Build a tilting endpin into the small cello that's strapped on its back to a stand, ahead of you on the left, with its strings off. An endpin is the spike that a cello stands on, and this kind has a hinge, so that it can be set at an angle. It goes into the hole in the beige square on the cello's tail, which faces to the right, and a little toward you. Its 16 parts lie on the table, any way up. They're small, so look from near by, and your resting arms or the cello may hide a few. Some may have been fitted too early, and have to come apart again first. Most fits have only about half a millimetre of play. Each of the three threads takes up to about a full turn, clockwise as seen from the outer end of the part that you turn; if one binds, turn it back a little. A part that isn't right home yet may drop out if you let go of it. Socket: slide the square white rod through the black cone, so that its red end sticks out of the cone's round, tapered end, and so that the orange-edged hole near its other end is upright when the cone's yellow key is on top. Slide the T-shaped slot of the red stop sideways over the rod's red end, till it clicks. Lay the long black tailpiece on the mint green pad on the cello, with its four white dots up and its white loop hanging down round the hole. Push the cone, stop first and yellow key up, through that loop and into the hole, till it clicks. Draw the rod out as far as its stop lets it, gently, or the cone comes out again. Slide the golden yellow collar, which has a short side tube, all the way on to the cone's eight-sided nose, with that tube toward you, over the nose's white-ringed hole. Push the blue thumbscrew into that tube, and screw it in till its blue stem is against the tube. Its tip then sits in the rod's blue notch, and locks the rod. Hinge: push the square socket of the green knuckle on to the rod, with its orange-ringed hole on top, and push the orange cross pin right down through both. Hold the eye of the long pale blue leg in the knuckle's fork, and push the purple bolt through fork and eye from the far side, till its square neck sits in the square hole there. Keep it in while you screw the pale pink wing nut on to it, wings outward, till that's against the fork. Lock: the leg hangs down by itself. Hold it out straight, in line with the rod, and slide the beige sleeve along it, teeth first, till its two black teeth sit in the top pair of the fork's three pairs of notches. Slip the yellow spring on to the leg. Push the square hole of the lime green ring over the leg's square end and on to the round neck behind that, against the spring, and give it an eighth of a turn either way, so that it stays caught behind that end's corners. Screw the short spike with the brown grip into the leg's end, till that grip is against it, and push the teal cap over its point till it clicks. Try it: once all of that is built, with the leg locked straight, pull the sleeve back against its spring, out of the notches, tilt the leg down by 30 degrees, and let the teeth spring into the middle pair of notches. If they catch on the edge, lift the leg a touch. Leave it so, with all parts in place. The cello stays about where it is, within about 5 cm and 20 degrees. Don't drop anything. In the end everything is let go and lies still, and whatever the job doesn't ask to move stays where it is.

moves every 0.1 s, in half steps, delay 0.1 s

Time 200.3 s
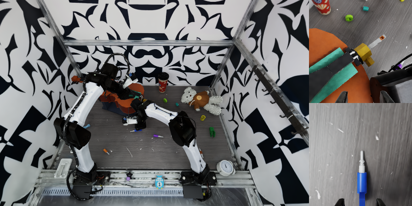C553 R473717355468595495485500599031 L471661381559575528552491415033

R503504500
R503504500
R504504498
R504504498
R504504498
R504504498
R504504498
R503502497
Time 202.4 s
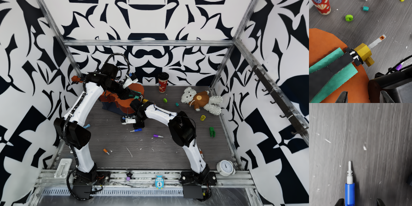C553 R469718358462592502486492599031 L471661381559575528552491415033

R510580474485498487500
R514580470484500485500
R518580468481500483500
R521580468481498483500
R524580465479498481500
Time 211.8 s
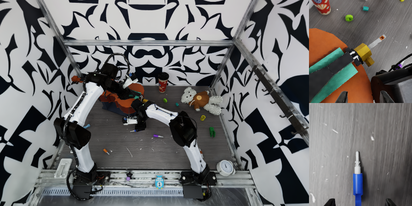C553 R473718356466594499487496599051 L471661381559575528552491415033

R491488489
R490488491
R495466493
R500446494
R503424497503496506500
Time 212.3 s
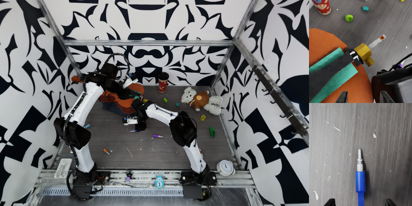C553 R475718354470595495487501599051 L471661381559575528552491415033

R485396516514496515500
R454384539526494528500
R435388549534492536500
R429402549536492538500
R427410548536492538500
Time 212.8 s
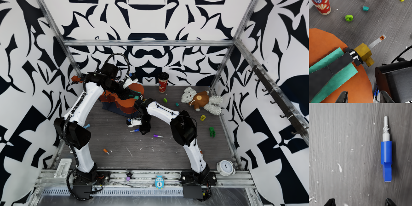C553 R484717349482597484491515598051 L471661381559575528552491415033

R426410549537492539500
R423410552539492540500
R426414552537492539500
R433420547534494536500
R444436538527496530500
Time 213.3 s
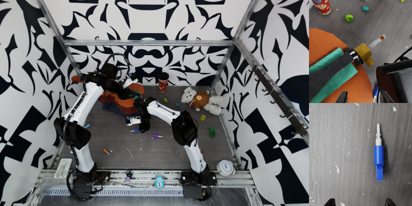C553 R482712351477597489488509599051 L471661381559575528552491415033

R459464528518498522500
R471490520511498515500
R481504515506500508500
R486508509
R494510503
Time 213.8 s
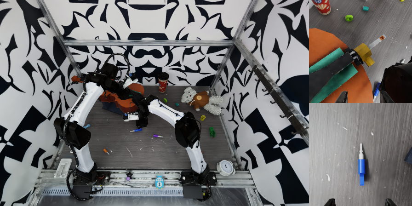C553 R476705355467594498486498599051 L471661381559575528552491415033

R499510499
R503512497
R504510496
R503510497
R503508497
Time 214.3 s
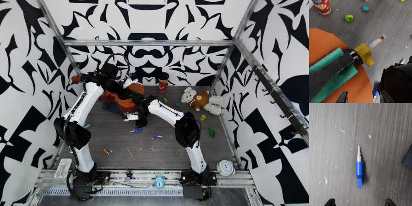C553 R476705356466594498486497599051 L471661381559575528552491415033

R501506499
R501506499
R501506499
R501506499
R501504499
R501504499
R497524497496500496480
R493538496494498495480
R493548496494498495488
R491536498
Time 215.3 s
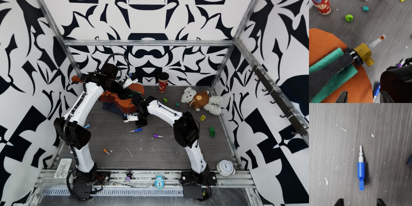C553 R475709355468595496486499599032 L471661381559575528552491415033

R492526500
R490518505
R490520505
R490522505
R490524505
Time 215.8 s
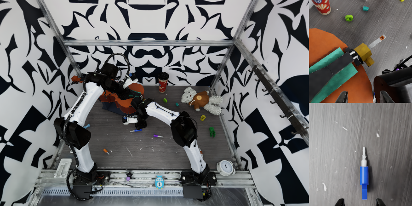C553 R475714354469595495485500599031 L471661381559575528552491415033

R490524502500500500500
R492524503
R492518503
R494512503
R496506504
